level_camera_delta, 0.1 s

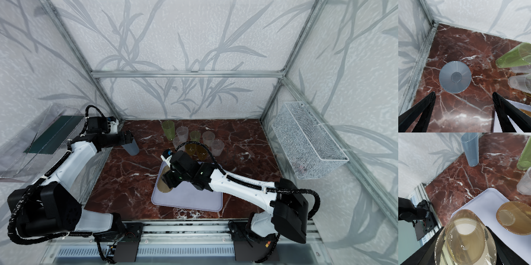R -140 611 255, -69 67 27, 59 30 75, 67. L -416 602 452, 0 77 63, 98 -12 16, 95. Camera 799, 0 77 64, 100 0 0

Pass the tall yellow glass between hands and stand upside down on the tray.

R489516484511493480486 L483524497492498513499
